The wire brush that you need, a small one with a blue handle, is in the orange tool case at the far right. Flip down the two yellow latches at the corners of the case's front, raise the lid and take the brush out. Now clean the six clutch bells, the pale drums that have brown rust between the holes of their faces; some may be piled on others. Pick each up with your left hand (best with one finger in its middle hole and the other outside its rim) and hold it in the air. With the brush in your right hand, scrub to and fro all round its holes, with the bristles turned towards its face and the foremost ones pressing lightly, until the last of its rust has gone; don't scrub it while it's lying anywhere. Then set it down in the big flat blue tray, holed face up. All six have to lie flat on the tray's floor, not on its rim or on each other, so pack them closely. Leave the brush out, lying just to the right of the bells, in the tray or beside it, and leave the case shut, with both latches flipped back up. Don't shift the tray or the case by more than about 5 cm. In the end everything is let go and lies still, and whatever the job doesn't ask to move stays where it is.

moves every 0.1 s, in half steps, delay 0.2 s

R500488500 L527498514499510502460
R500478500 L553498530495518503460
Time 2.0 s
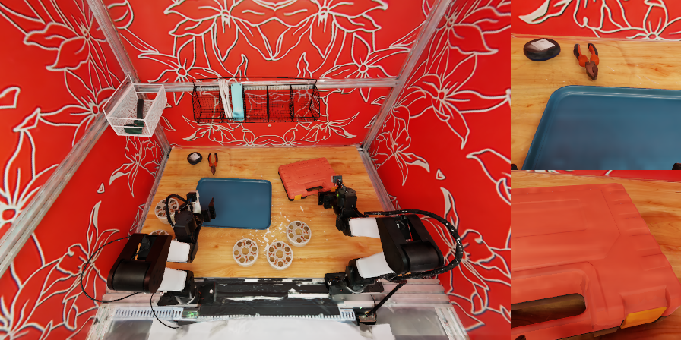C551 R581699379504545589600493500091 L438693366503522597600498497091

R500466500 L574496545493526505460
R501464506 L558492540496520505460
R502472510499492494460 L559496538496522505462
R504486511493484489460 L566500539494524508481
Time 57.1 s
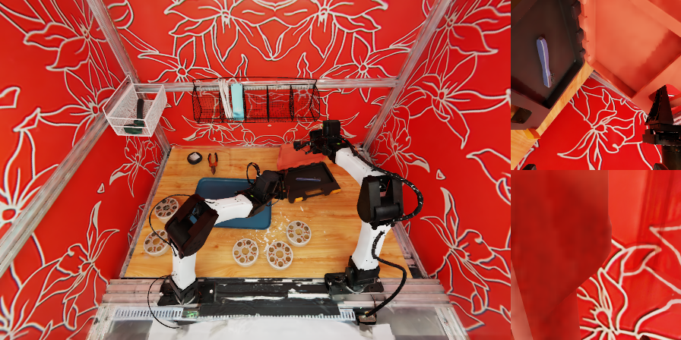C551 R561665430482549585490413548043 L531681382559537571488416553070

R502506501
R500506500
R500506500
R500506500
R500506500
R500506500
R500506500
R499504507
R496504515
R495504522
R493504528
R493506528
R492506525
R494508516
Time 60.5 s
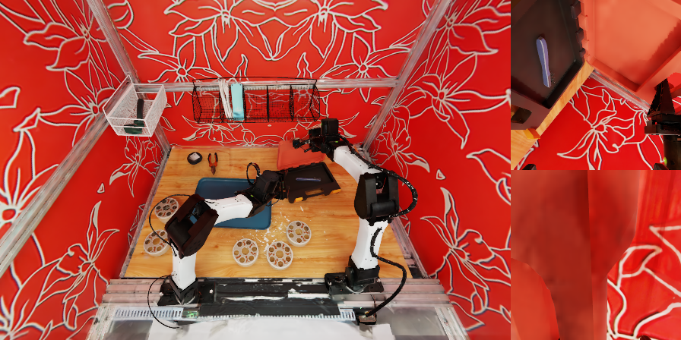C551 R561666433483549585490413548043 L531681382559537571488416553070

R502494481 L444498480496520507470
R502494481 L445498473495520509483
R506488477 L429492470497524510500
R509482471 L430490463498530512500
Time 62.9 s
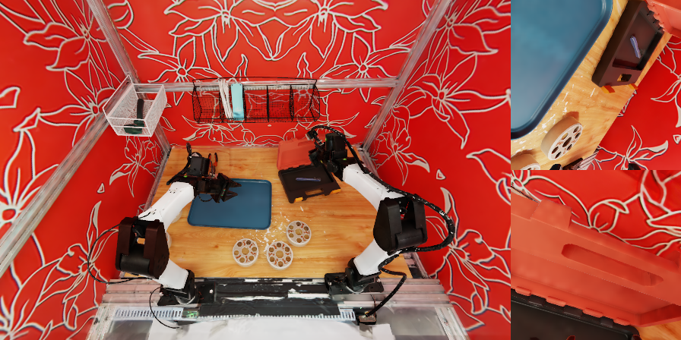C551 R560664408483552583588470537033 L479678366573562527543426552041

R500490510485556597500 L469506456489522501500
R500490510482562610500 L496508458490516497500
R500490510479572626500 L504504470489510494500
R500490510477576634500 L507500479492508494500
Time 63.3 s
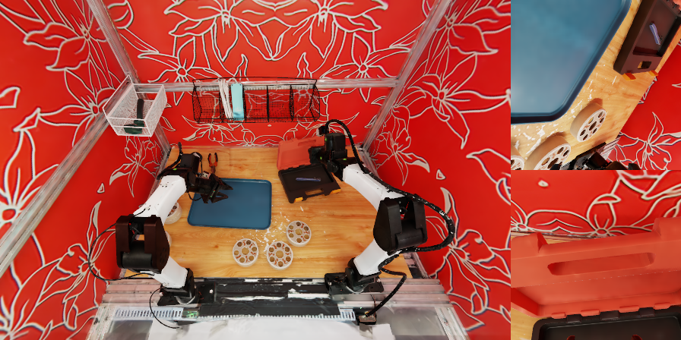C551 R560664408483553583598515511033 L471678362572566518553430548041

R496508507480570597500 L506500484494506492500
R493526502481560557500 L507498485494504492500
R491542498480552525500 L505498488495502493500
R494556498475548508500 L502500491495500496500
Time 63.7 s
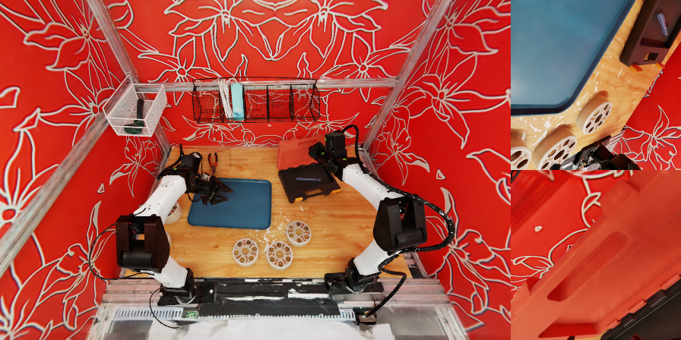C551 R560664408484554583574562474033 L471678359573566514554430547041

R502564501473548498500 L501502496
R509566502474548494500 L500502497
R510566498474548491500 L498504499
R509566495473548488500 L498504499
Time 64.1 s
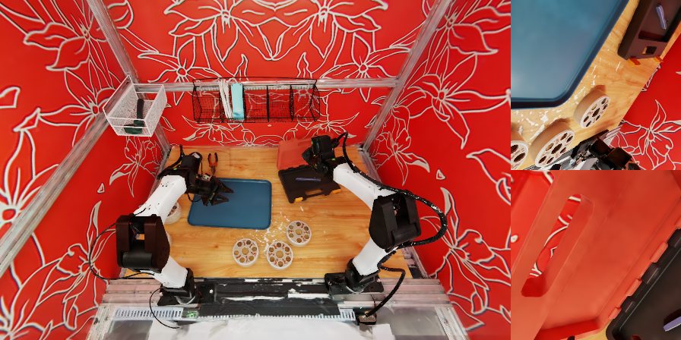C551 R556671406496563578562562453033 L472678358575565513553430548041

R508566494473548488500 L498504499
R509568489472548487500 L498504499
R511570486472548487500 L498504499
R513572485470548486500 L498504499
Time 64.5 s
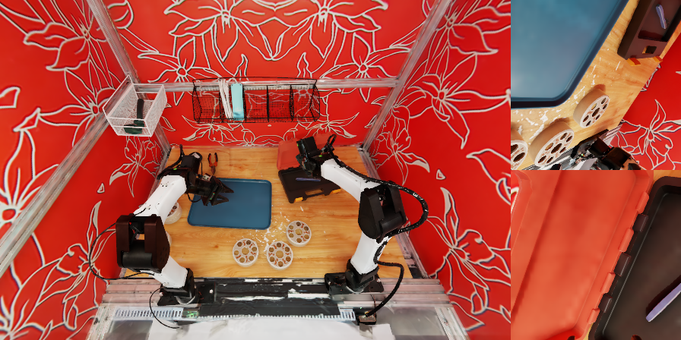C551 R553680405515573567551552432033 L472678358575565513553430548041

R514572483470546483500
R512574482470546483500
R515556481476534485500
R518554481477530484500
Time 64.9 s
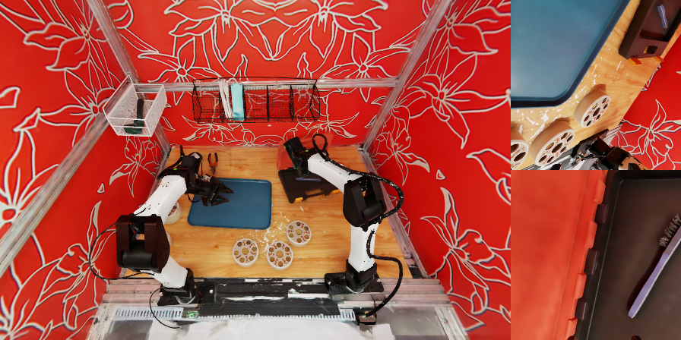C551 R552688404529580552536541417033 L472678358575565512553430548041

R520548482477528484500
R515548491479528485500
R513542490481520485500
R516542484481516485500
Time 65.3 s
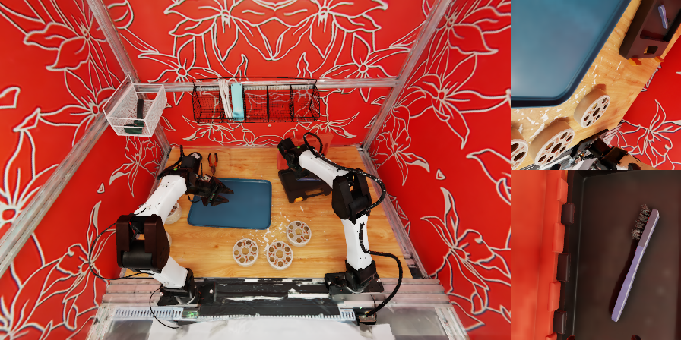C551 R552693403536583543526535410033 L472678358575565512553430549041

R517538486481514485500
R515536491483514486500
R514540493483514486500
R516542490481514485500
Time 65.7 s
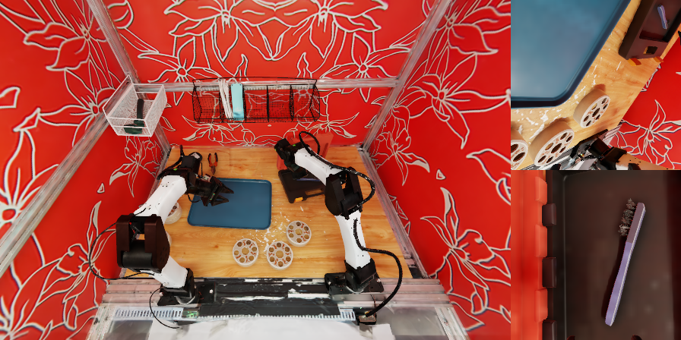C551 R551696404540585535518530406033 L472678358575565513552430548041

R516542490481512485500
R517536488484508484500
R517528486486506486500
R519524487487502487500
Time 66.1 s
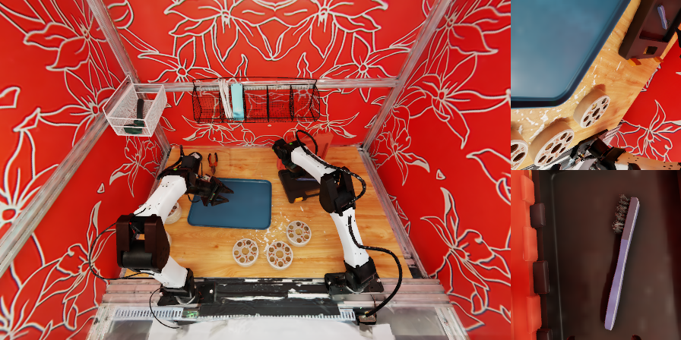C551 R551699404543585529513526404033 L472678358575565513552430548041

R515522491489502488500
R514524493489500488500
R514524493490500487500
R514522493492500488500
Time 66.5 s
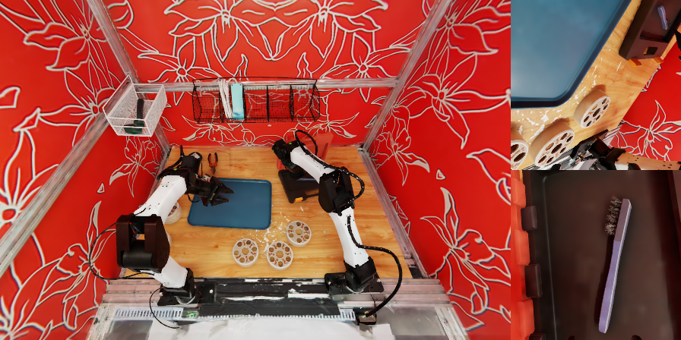C551 R552699403544586527511525404033 L472678358575565513553430548041

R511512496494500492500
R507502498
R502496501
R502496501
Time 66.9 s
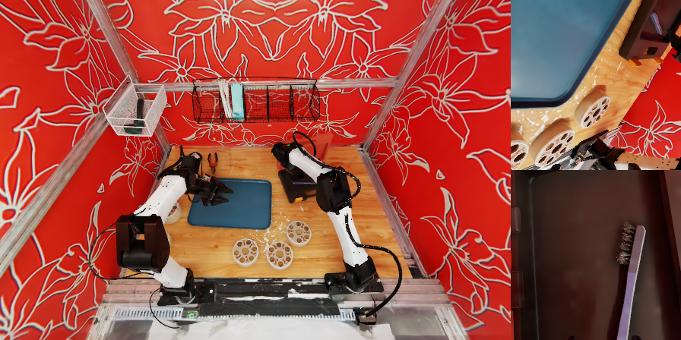C551 R553703402548585524512520403033 L472678358575565513553430549041

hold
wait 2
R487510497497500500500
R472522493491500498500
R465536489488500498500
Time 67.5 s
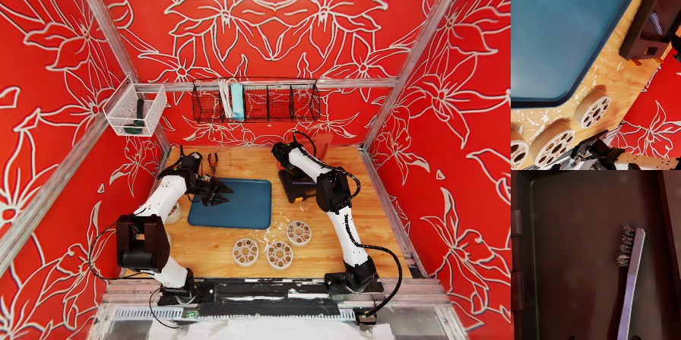C551 R553702402549584523513520403033 L472678358575565513553430549041

R463550482484500497500
R475540477486500499500
R487536481489502501500
R493532486492502501500
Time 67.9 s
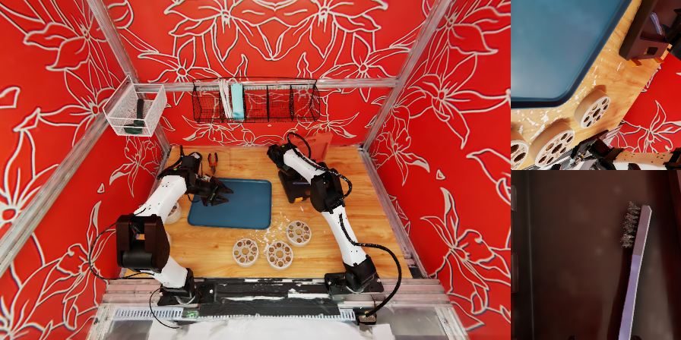C551 R549707403550584521514516402033 L472678358575565513553430549041

R493534489493502502500
R493540489490502502500
R493538489490500502500
R492532491492500504500
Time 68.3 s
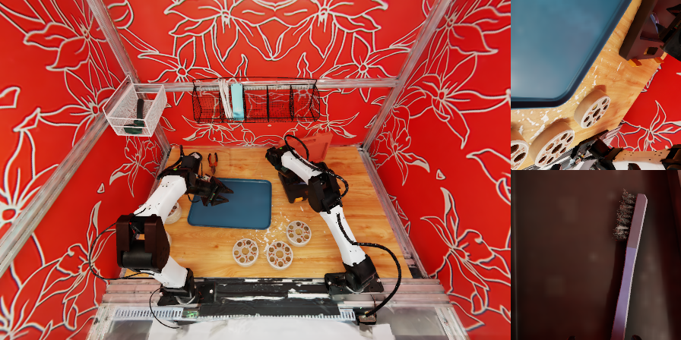C551 R549710402551584519513514402033 L471678358575565513553430549041

R492522494491494495485
R492518494489486488485
R495514493489478478485
R498510490488470467493
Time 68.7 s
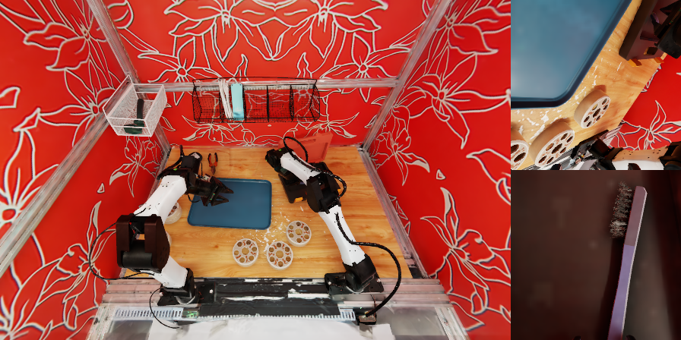C551 R549713402552583517514512402023 L471678358575565513553430549041

R502504491492468462495
R506506492493470458500
R511512493495474462500
R511512499498478467500
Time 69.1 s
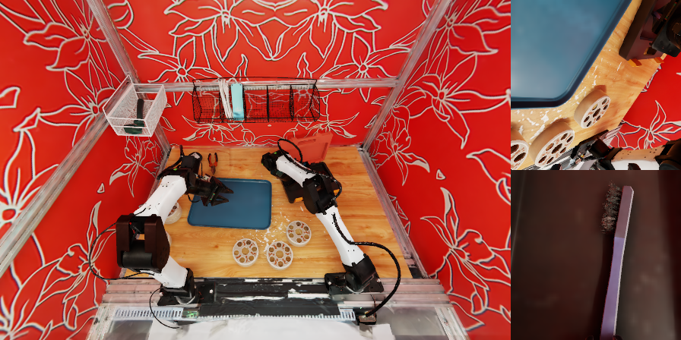C551 R547713401562575523529506404012 L471678358575565513553430548041

R508518499498484477500
R503516503500490487500
R500512503501494493500
R498512499498496496500
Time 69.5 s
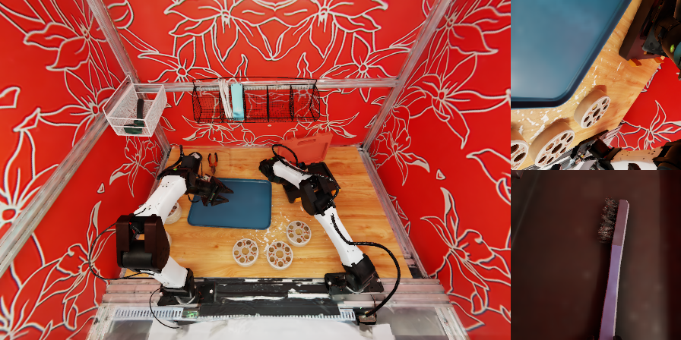C551 R549714401568568528536501407012 L471678358575565513553430548041

R498514496498496496500
R498514496495496496500
R498514496495496496500
R498514496495496496500
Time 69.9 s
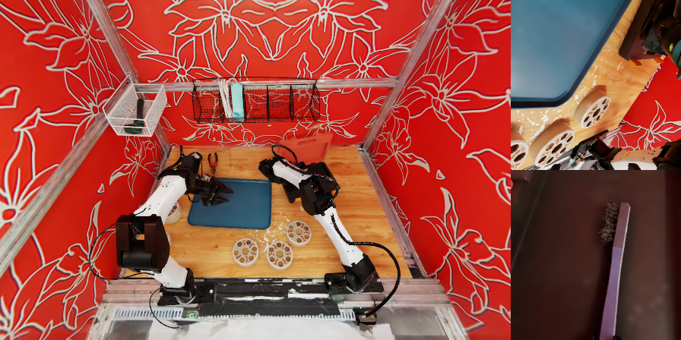C551 R549714401569567529536502407012 L471678358575565513553430548041

R498512496
R498512496
R498512493
R498512493
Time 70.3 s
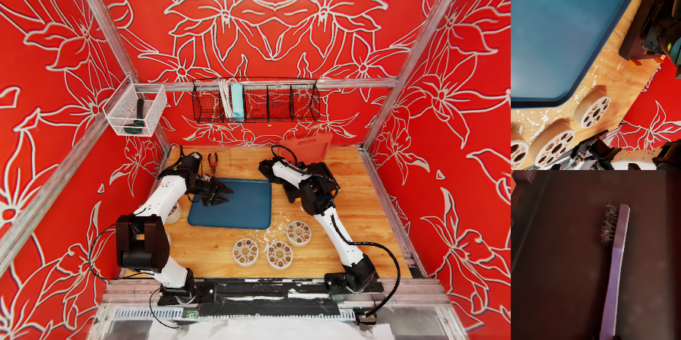C551 R549714402569566529538502407012 L471678358575565513553430548041

R498514493
R498514493
R496514492495500503500
R499514494492500509500
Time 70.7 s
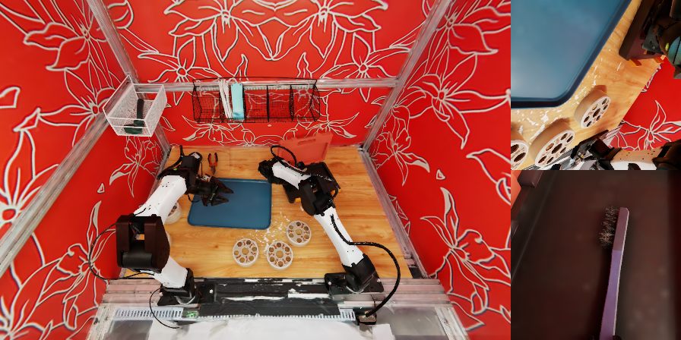C551 R549714402570564531539502408012 L471678358575565513553430548041

R501514498490500515500
R501514498489502517500
R500514497489502517500
R497514495492504516488
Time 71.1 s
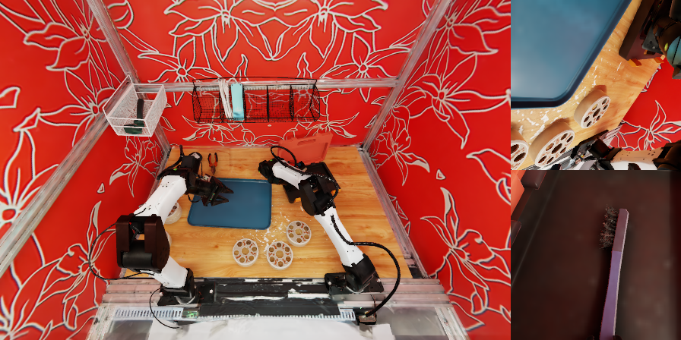C551 R549714402570564532540502408012 L471678358575565513553430548041

R497512495493504515488
R496512492491504514493
R496512492491504514493
R498512493491504514493
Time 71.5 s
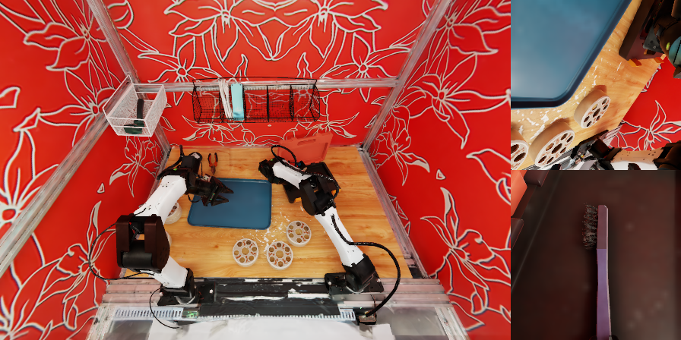C551 R549714403569565532541501409008 L471678358575565513553430548041

R499478489494502513493
R500444484497500516493
R490420471497490510493
R481396466501480506493
R464394468504468498493
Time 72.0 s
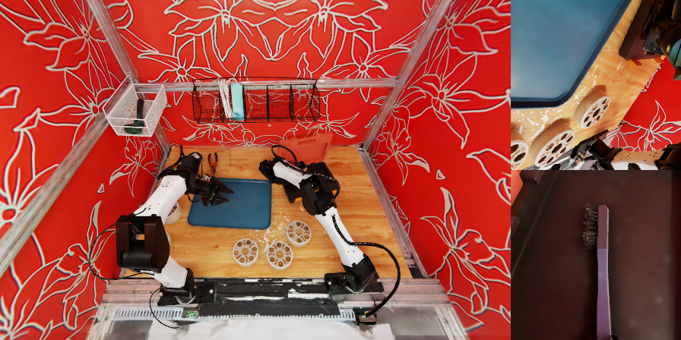C551 R550714401569566530542498409008 L471678358575565513553430548041

R449402468508460494493
R446418471509456489493
R451430475510456485493
R455430479511458483493
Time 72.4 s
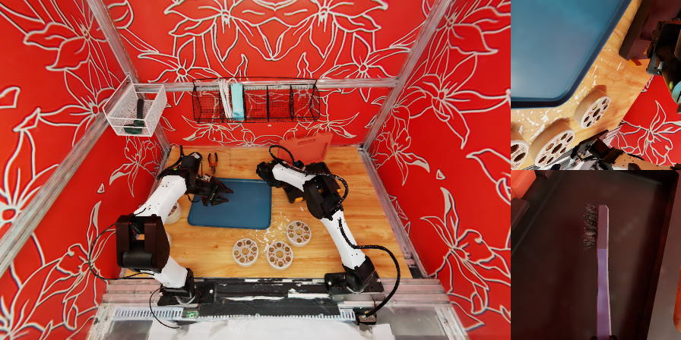C551 R543705391565565539558490419008 L471678358575565513553430548041

R456424482513458485493
R453420482513456485493
R453420479513456485493
R450420479513456487493
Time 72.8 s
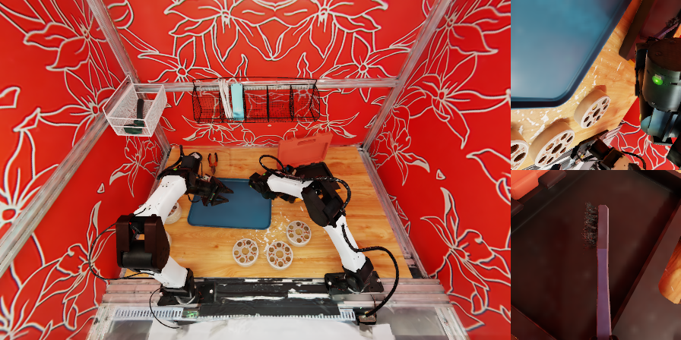C551 R537704385562560550572480434008 L471678358575565513553430548041

R450424479511456486493
R450424479511456486493
R448424478511456486493
R449424476512456489493
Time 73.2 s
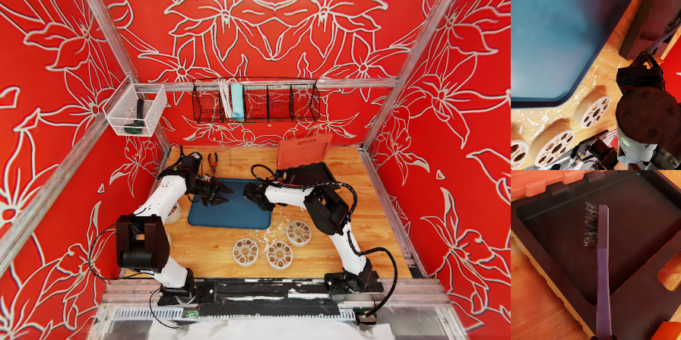C551 R529700377553554565585468457008 L471678358575565513553430548041

R448424475512456489493
R445426475512458489493
R444426477510458490493
R442430476509458489493
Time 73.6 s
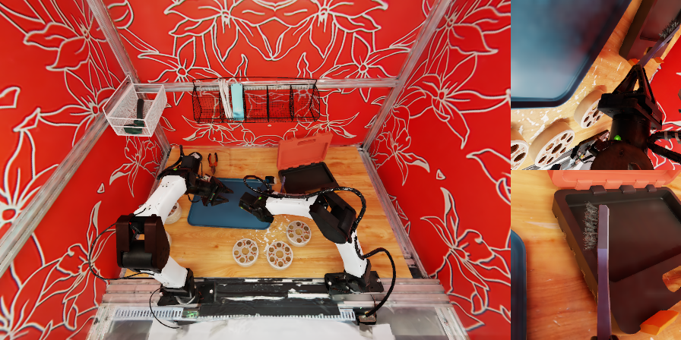C551 R522697370542550575588457480008 L471678358575565513553430548041

R444430474509456489493
R441432477508456491493
R437432476509456492493
R435434478508458494493
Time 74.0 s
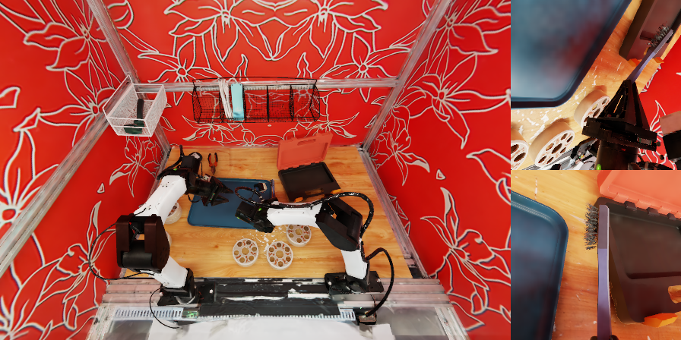C551 R515695364531549582585447500008 L471678358575565513553430548041

R431438477508458494493
R431442477505456494493
R429444476502456494493
R431444477500458497493
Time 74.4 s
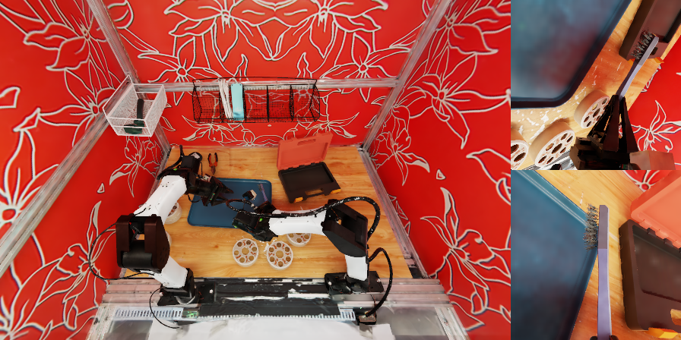C551 R506693357515546587573435522008 L471678358575565513553430548040

R433444481500462503493
R442446483501466506493
R456448490501478511493
R460448493501482514493
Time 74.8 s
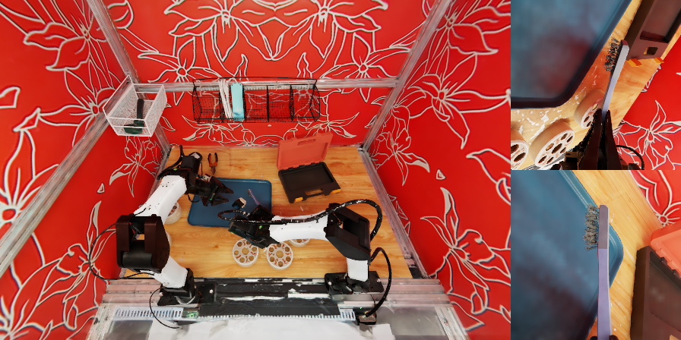C551 R499692354504548588560429536008 L471678358575565513553430548040

R463448495501484514493
R461446494502484517493
R461446494502484517493
R461444494500486518493
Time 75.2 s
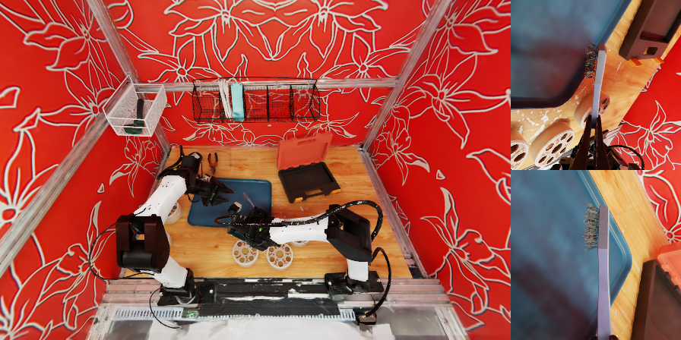C551 R496692352499549587552426542008 L471678358575565513553430548040

R462444492500486518493
R464444494501488521493
R467442499502490523493
R472440503502494525493
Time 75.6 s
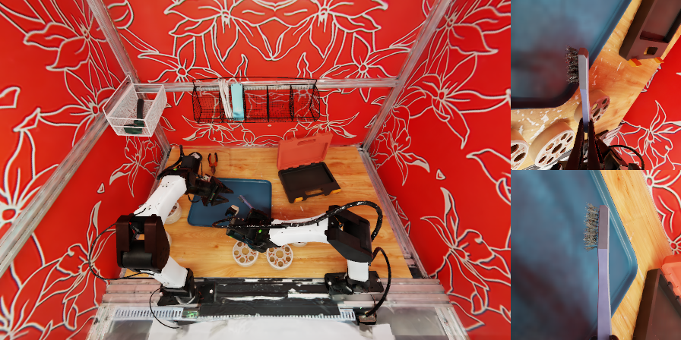C551 R494693350495550586546424547008 L471678358575565513553430548040

R476440504504498527493
R476440504503498528493
R478440505503500528493
R481446505502500525493
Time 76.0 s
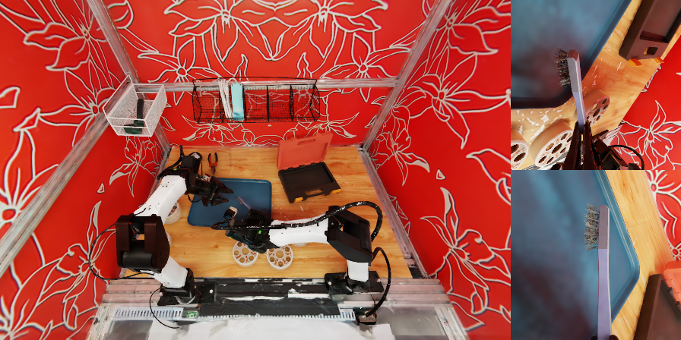C551 R492692349493551586544424548008 L471678358575565513553430548040

R486460504503500518493
R489480504501500511493
R493494502
hold
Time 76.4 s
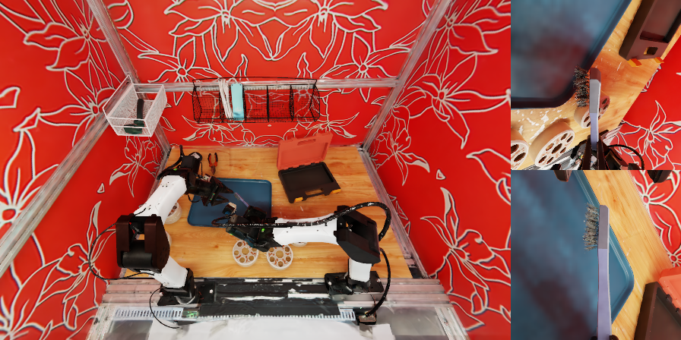C551 R490686350488549587550428548008 L471678358575565513553430548040

hold
hold
hold
hold
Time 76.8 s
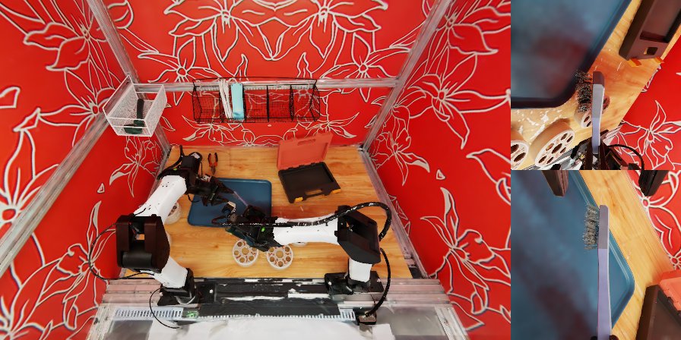C551 R490685350486548587552429548008 L471678358575565513553430548040

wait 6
L512510502
L523518503
L535526505
L540528507
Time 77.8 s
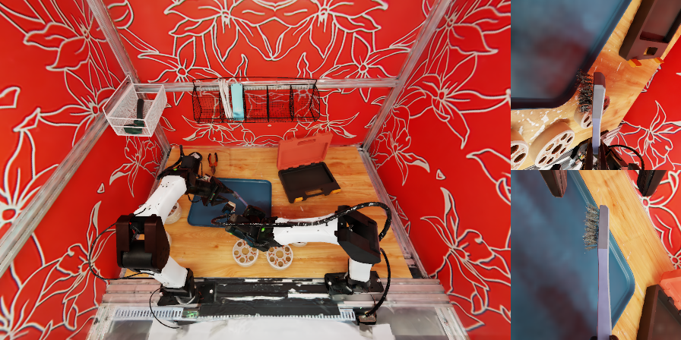C551 R490685350486548587552429548008 L472679358575565513552430549040

L541530513
L538532516
L539534519
L539536519
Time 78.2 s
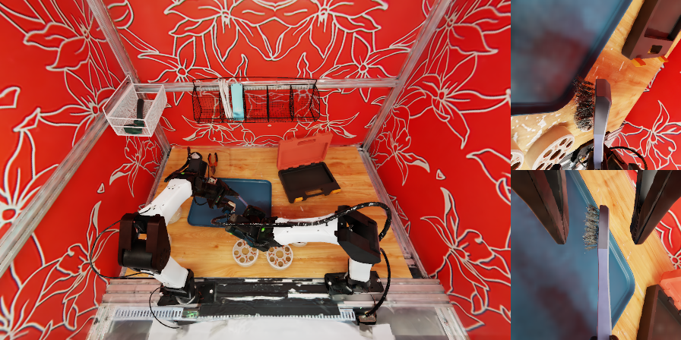C551 R490685350486548587552429548008 L478683358575565512553430548040

L527532517
L517524514
L508518512
L505516509497498500460
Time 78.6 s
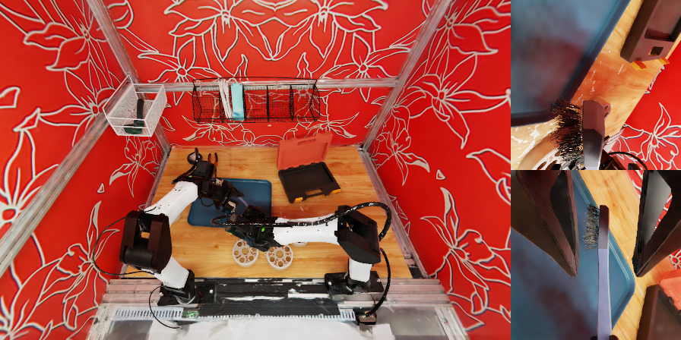C551 R490685350486548587552429548008 L482685359575565513553429547040

L505518507497498500460
L506518505497500500482
L505514504497500500494
L503510505499500502494
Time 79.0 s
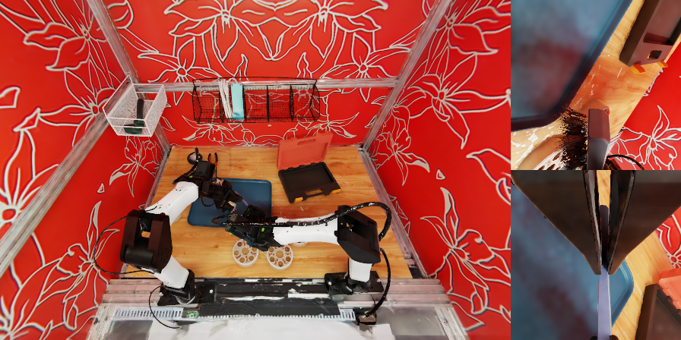C551 R490685350487548587552429547008 L482686359575564514552429548007

R496498499 L502506504499500502494
R494496498500498500529 L500504503
R494494498502498501529 L499504502
R494494498502498501522
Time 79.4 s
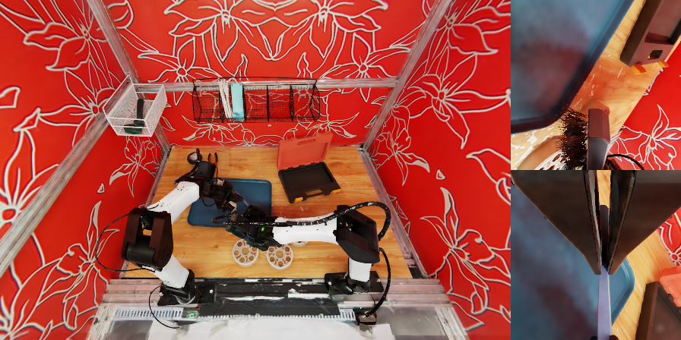C551 R491686350488549586552429547011 L483687360576564513552429548007

L500494500
L500490500
L500490500
R501490496502498501500 L501490498
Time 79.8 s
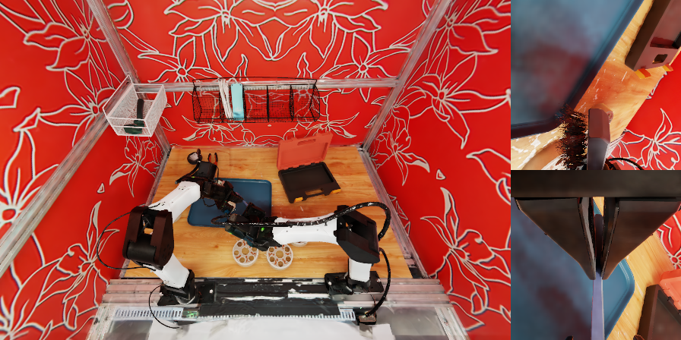C551 R490685350487548587552429547035 L483689360574566513553431549007

R499482492 L501492498
R498476490503496503500 L501492498
R500472490503496505500 L501492498
R501466493503496505500 L501492498
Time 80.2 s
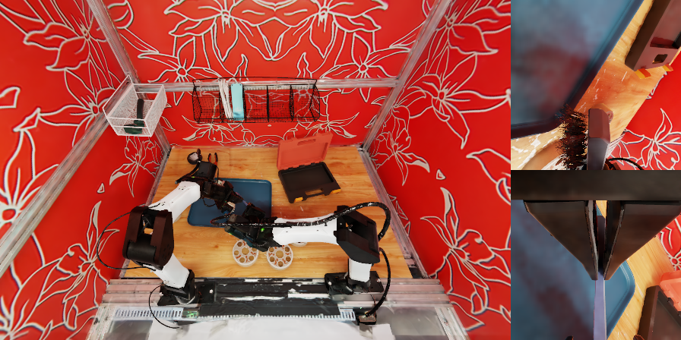C551 R489685349486548586551429548035 L483689360574566513553431549007

R502464494505498507500 L501492498
R504466493503498505500 L501492498
R504470493503498505500 L503492500
R505474494 L503492500
